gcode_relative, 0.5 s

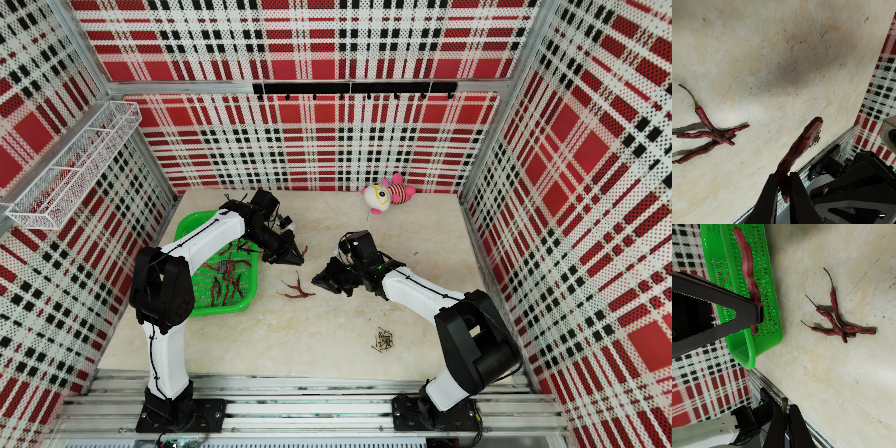R 293 -18 139, 17 81 -56, -10 -55 -83, 2. L 363 37 134, -10 -66 -75, 2 -75 66, 7. Camera -127 -70 878, 64 0 -77, 0 -100 0

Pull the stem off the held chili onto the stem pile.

T1 G91 G1 X-53.7 Y-98.7 Z-31.3 A-10.7 B0.7 C7.7 S0.0
T2 G91 G1 X37.4 Y129.9 Z9.7 A15.1 B-4.0 C0.0 S4.7
